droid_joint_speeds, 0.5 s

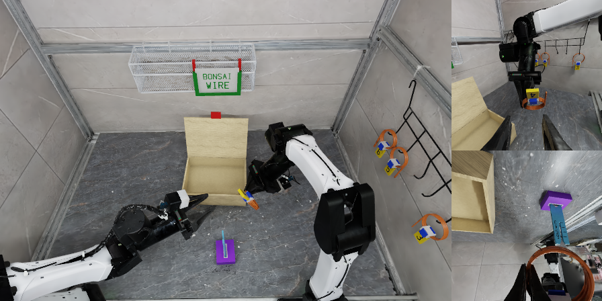R joints 14 103 92 -81 -38 87, 293 -126 198, -18 60 -78, -96 -28 1, 6. L joints -51 66 24 47 11 4, 211 -7 280, 47 -88 9, -88 -47 -7, 36. Camera -129 -58 885, 65 0 -76, -1 -100 -1

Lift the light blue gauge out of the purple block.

[-0.10, -0.18, -0.07, -0.03, 0.59, -0.03, 1.00, 0.04, -0.08, 0.42, -1.11, 0.17, 0.27, 0.62]
